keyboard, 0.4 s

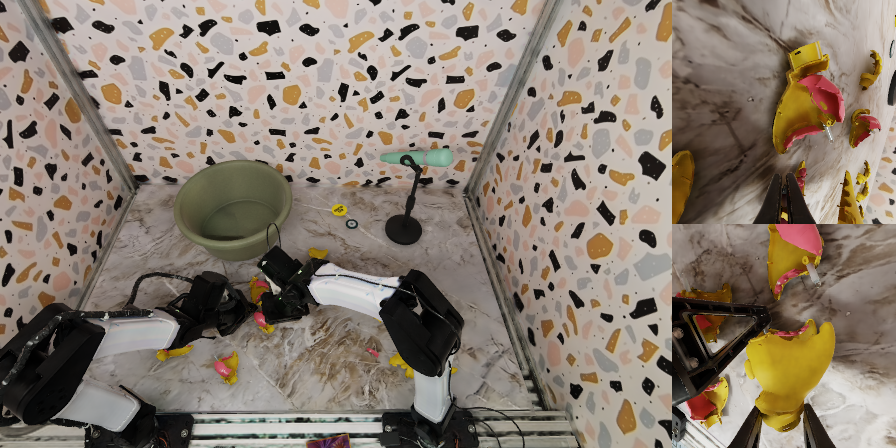R -124 807 390, -42 91 6, 86 37 36, 29. L -189 848 431, 49 72 50, 62 -69 38, 3. Camera 876, 2 76 65, 100 -3 0

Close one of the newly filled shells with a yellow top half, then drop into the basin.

R> a1 f9 s3 k1 q1 x29 L> x3
